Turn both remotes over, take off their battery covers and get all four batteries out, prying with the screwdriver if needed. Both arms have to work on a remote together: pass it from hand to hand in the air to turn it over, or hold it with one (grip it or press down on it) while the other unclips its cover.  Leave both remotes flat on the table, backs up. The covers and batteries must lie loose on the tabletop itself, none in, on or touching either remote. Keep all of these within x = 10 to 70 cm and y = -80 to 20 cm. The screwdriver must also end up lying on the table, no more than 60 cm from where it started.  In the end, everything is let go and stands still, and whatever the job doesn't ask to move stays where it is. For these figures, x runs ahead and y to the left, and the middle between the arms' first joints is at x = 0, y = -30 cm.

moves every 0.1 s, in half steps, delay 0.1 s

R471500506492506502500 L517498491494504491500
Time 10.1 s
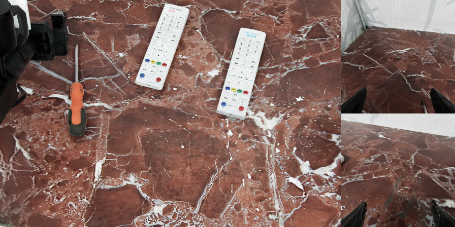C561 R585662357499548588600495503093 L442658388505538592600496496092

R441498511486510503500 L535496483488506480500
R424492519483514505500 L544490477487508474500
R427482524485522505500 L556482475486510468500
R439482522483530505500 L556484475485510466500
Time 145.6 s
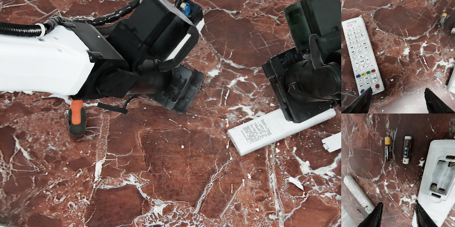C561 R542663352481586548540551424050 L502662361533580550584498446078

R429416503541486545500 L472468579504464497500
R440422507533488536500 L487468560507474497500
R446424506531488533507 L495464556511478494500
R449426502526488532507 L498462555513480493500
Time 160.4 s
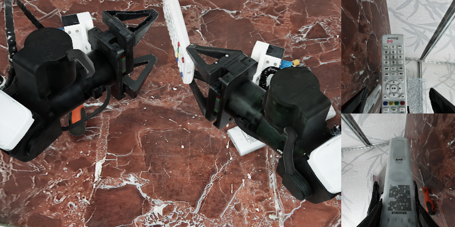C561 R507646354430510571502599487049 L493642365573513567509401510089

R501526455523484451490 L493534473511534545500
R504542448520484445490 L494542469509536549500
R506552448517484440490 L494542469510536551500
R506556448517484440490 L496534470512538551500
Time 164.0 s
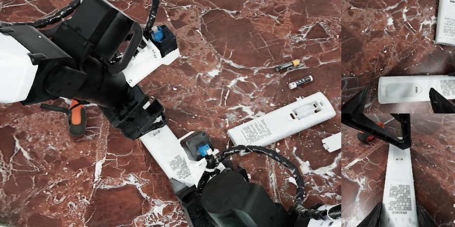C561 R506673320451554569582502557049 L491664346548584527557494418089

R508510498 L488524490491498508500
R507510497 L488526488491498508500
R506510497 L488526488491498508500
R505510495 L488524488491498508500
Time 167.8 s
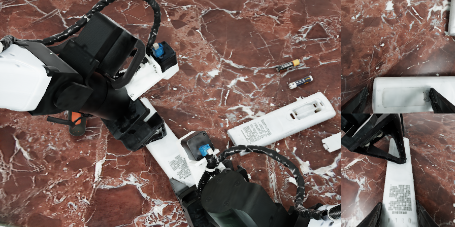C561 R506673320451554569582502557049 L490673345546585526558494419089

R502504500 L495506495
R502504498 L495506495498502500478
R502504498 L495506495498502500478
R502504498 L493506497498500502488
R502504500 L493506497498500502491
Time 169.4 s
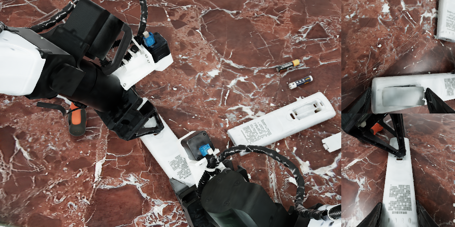C561 R506673320451554569582502557049 L491671345555582514554477419079

R502504500 L498498500490496500511
R502504500 L498498500492496500507
R502504498 L509486506
R502504498 L514480511503498493500
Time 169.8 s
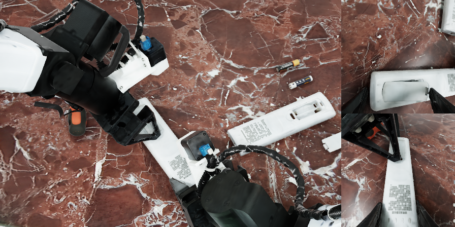C561 R506673320451554569582502557049 L488673343552585510556475421088

R502504500 L514480511503498493500
R502504500 L497454507501492496500
R502504500 L477432498498486498500
R502504498 L479440496494472503500
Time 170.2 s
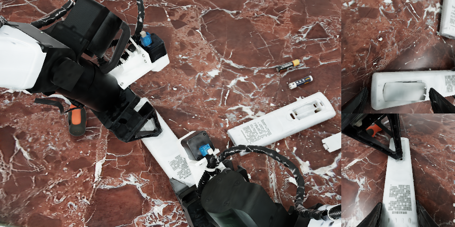C561 R506673320451554569582502557049 L488669344553584511558474423088

R502504498 L489462494489462508500
R502504500 L496496491484454513500
R502504500 L498510488481450518500
R502504500 L499508496483446518500
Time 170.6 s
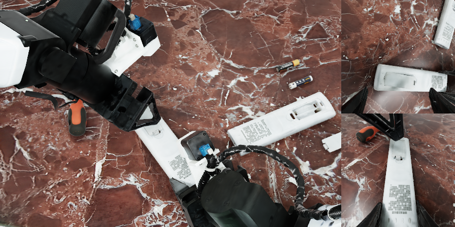C561 R506673320451554569582502557049 L488664342547587514574470439088

R502504498 L501504504487444517500
R502504498 L501506506487444519489
R502504498 L498508502485444519489
R502504500 L496508503485442519487
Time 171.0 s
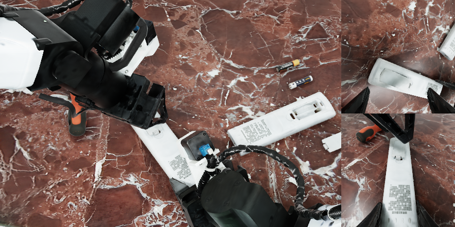C561 R506673320451554569582502557049 L490664342537591517588471461076

R504504499 L496508503485442519492
R502504500 L494510501486442521489
R502504498 L494510499486444521492
R502504498 L493510495486444521488
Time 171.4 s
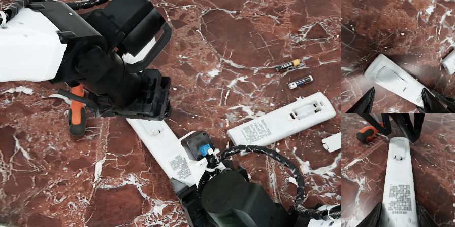C561 R506673320452554569582502557049 L492664342528595516595474485064

R502504500 L491510496486444523492
R502504500 L491510494486444523489
R502504500 L489512494486444523492
R502504498 L488512490486446523488
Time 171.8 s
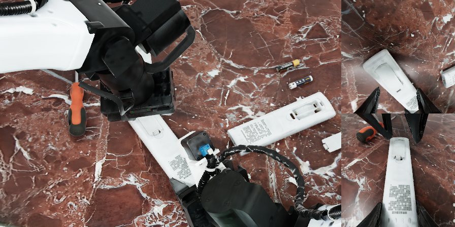C561 R506673320452554569582502557049 L494665341518597513597480511049

R502504498 L486512490487446525492
R502504498 L488510488487446525495
R502504500 L486510489485446525500
R502504500 L485510487485446525500
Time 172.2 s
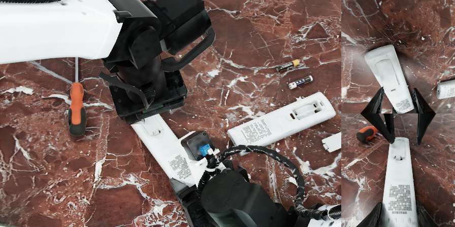C561 R506673320452554569582502557049 L496665341509599508592488537041

R502504500 L482512483485448527500
R502504498 L480512481488462523500
R502504498 L478510482494478520500
R502504498 L477508484497490517500
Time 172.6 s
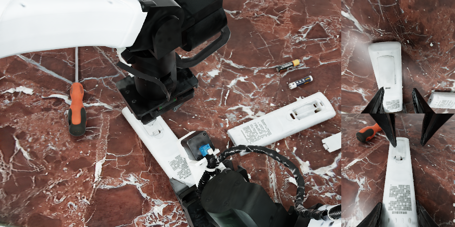C561 R506673320452554569582502557049 L496666341502600503583497556041

R502504500 L479506488499496515500
R502504500 L482506491498498513500
R502504500 L482506491500500512500
R502504498 L484506493500500510500
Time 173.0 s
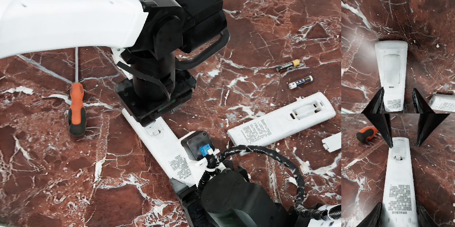C561 R506673320452554569582502557049 L495666340500600502582499558041

R502504498 L489506496502502508500
R502504500 L491504498499500506500
R502504500 L494504499
R502504500
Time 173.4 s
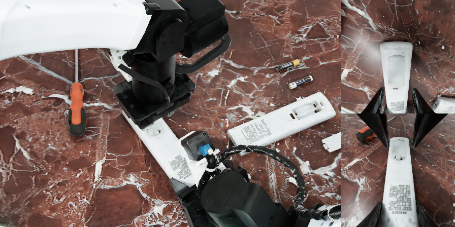C561 R506673320452554569582502557049 L494667339496600501582502558041

R502504498
R502504498
R502504498
R502504500 L502506502
R502504500 L500514502502502502500
R502504500 L500518502
R502504500 L500524502
R502504498 L500522500
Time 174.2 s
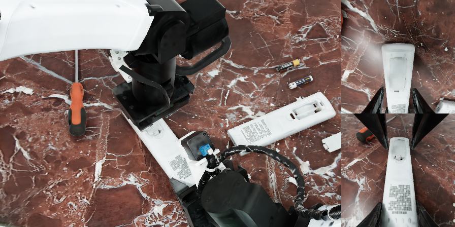C561 R506673320452554569582502557049 L493668340495600502582503558041

R502504498 L500524498
R502504500 L500526498
R502504500 L500522498
R502504500 L500518498
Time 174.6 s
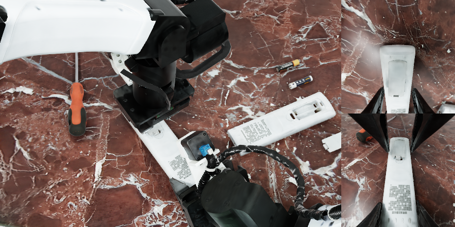C561 R506673320452554569582502557049 L493670340495600502582503557041

R502504498 L500512498
R502504498 L500512498
R502504500 L500512498
R502504500 L500508498
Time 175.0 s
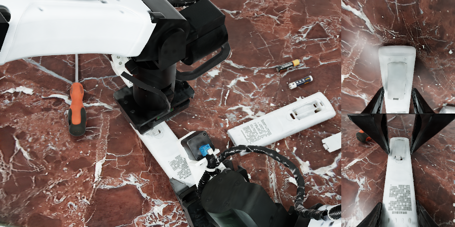C561 R506673320451554569582502557049 L493671340495600502582503557041

R502504500 L500506500
R502504498
R502504498
R502504500
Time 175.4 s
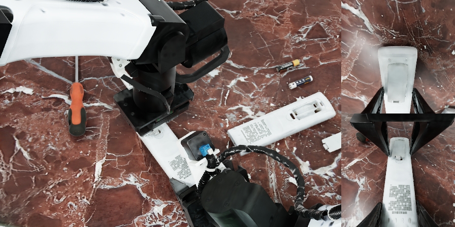C561 R506673320451554569582502557049 L493672340496600503582502557041

R502504500
R502504500
R502504498
R502504498
R502504500 L500500500500500502495
R502504500 L500500500500500502495
R502504500 L500500500500500502494
R502504500 L500498500500500500494
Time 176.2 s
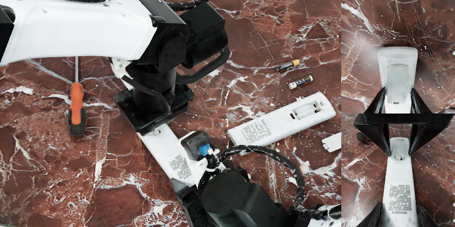C561 R506673320451554569582502557049 L493672340495600503582503557035

R502504498 L502498500500500500494
R502504498 L502498500500500500494
R502504498 L502498500500500500494
R502504500 L502498502500500500494
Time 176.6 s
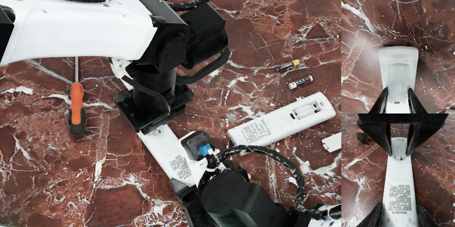C561 R506673320451554569582502557049 L493672339494600503582503557025

R502504500 L502498502500500498494
R502504500 L500498502500500500494
R502504498 L500492502488500492495
R502504498 L500486502479498484495
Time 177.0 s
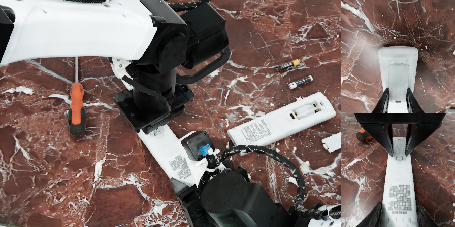C561 R506673320451554569582502557049 L493672339495600502582503557023

R502504498 L502480500467500478507
R502504500 L502476500463500475500
R502504500 L506478491472500481500
R502504500 L513480483483502487500
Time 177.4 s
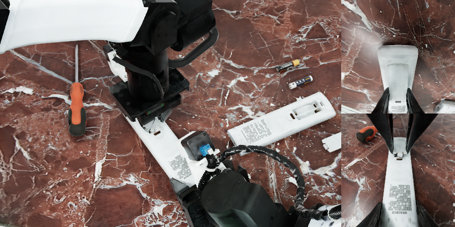C561 R506673320452554569582502557049 L493669340504599487582504558023

R502504498 L516476477492502491500
R502504498 L519468474495502493500
R502504500 L503460471506500499500
R502504500 L486454470517500503500
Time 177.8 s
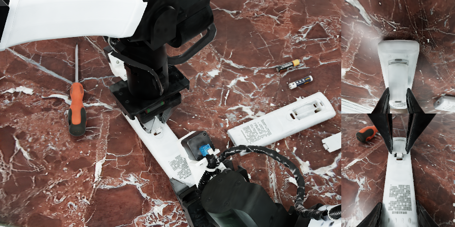C561 R506673320452554569582502557049 L495669337504599486583505556023

R502504498 L457458466522498506500
R502504498 L432470464522496510500
R502504498 L422492466520494510500
R502504500 L427508471520494510500
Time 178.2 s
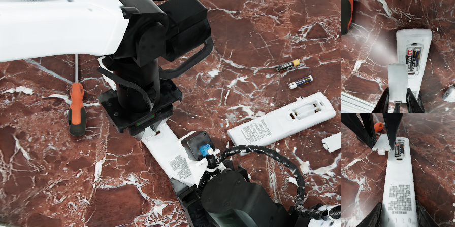C561 R506673320451554569582502557049 L487665331500600495583503555023

R502504500 L452508485515494505500
R502504500 L482516499512496500500
R502504498 L500522510511496494500
R502504498 L501530506507496495500
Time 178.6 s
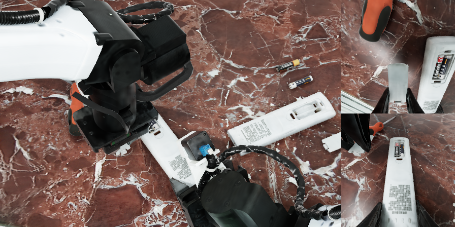C561 R506673320451554569582502557049 L481668328496600500583504556023

R502504498 L501530504505496495500
R502504500 L505522505505496495500
R502504500 L505522505506496497500
R502504500 L503522504
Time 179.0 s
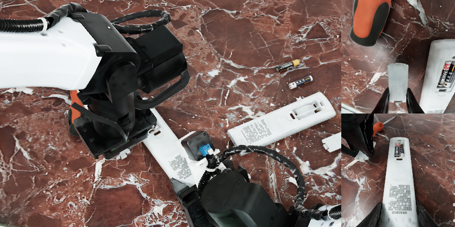C561 R506673320451554569582502557049 L481672329497600502583502556023

R502504498 L503522504
R502504498 L500522502
R502504498 L500518502
R502504500 L500514502
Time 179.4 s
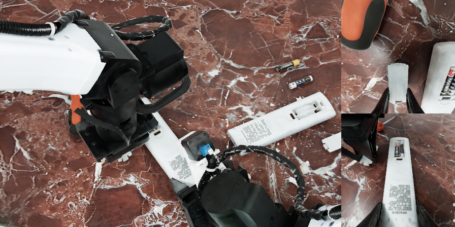C561 R506673320451554569582502557049 L481675329497600502583502556023

R502504500 L500508502
R502504500 L500506500
R502504498 L498504500
R502504498 L498504498
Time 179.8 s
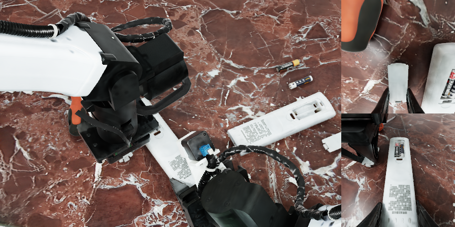C561 R506673320451554569582502557049 L481675329497600503583501556023

L498504498
R502504500
R502504500
R502504500
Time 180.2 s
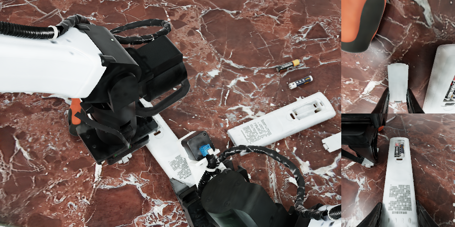C561 R506673320451554569582502557049 L481676329497600503582501557023

R502504498
hold
R502504498
R502504500
R502504500 L500498500500502498514
R502504500 L500498500500502498513
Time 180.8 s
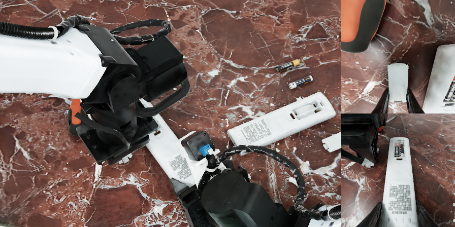C561 R506673320451554569582502557049 L481676329497600503582501557028

R502504498 L500498500500502498507
R502504498
L502496502
R502504500 L502496502
R502504500 L502452502500504498500
R502504500 L503408504500508498500
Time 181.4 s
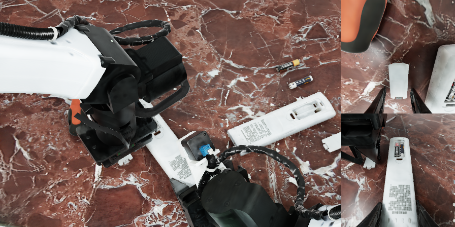C561 R506673320451554569582502557049 L481675329497600503582501557036

L508412509497524496500
R502504498 L506440511495538497500
R502504498 L495484505491548504500
R502504498 L493502505489552504500
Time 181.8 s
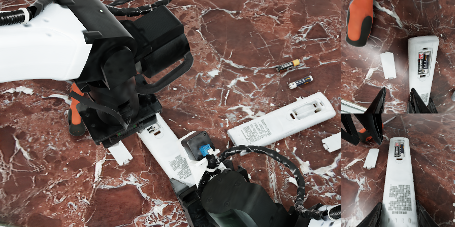C561 R506673320451554569582502557049 L482664331501600505591497542036

R502504500 L505502513490556500511
R502504500 L512502518491558498511
R502504500 L514502520491558498516
R502504498 L514500520491560496511
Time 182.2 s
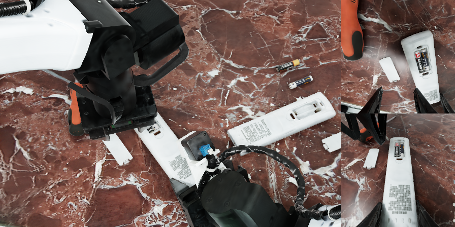C561 R506673320451554569582502557049 L483664333502600502598497519050

L514500520491560496516
R502504498 L514500520493560495511
R502504500 L514502520493560495512
L514502520493558495507
